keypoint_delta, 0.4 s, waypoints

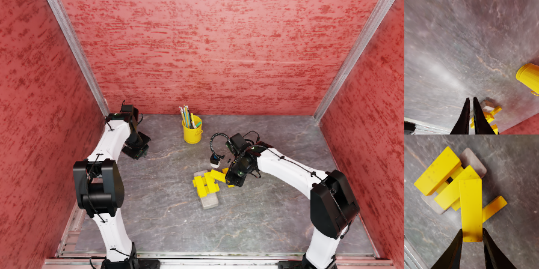R 122 792 414, -26 96 11, 41 0 91, 29. L -235 759 509, 11 99 13, 55 -17 81, 4. Camera 888, 1 78 63, 100 -1 0

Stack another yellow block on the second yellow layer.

R473494502510498475471499470 L500500500498501497503499504
